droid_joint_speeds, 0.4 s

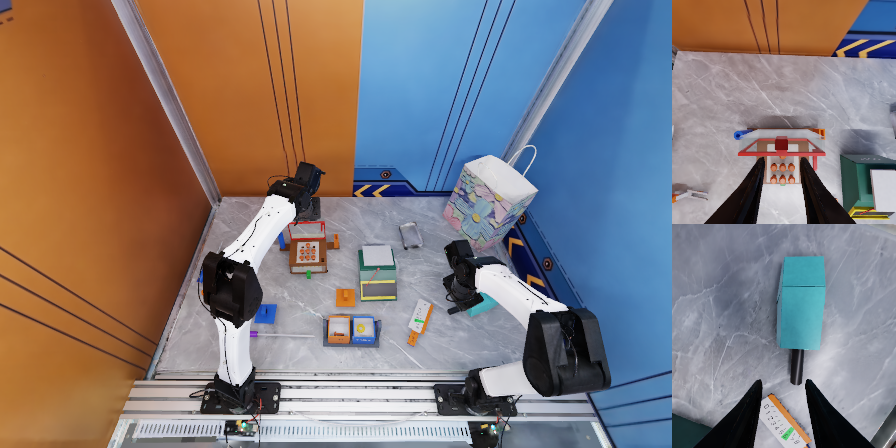R joints 7 83 50 -49 15 73, 264 -319 71, 17 -24 -96, -92 -39 -6, 44. L joints -22 115 113 -58 -13 -20, 476 158 221, 55 3 -83, 5 -100 0, 36. Camera -124 54 879, 64 1 -76, 1 -100 0

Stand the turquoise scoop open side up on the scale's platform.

[0.00, 0.01, 0.01, 0.01, 0.01, 0.00, 0.53, 0.00, 0.00, 0.00, 0.00, 0.00, 0.00, 0.60]
